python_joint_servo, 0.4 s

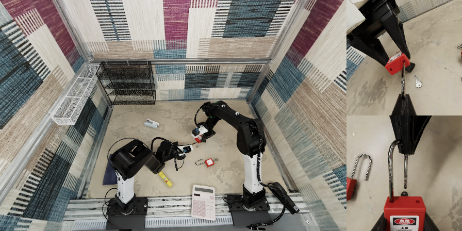R joints 20 124 103 -77 -29 -106, 338 -100 94, -29 41 -86, 84 55 -1, 39. L joints -41 109 30 66 18 37, 291 -25 94, 48 -85 -23, -80 -31 -52, 3. Camera -118 64 884, 63 0 -77, -3 -100 -2
right.servo_j([0.347, 2.157, 1.790, -1.336, -0.499, -1.847])
right.gripper.move(0.039)
left.servo_j([-0.721, 1.902, 0.515, 1.145, 0.316, 0.647])
left.gripper.move(0.003)

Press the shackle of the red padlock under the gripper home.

right.servo_j([0.343, 2.152, 1.779, -1.320, -0.495, -1.829])
right.gripper.move(0.025)
left.servo_j([-0.674, 1.763, 0.617, 0.812, 0.451, 1.531])
left.gripper.move(0.000)
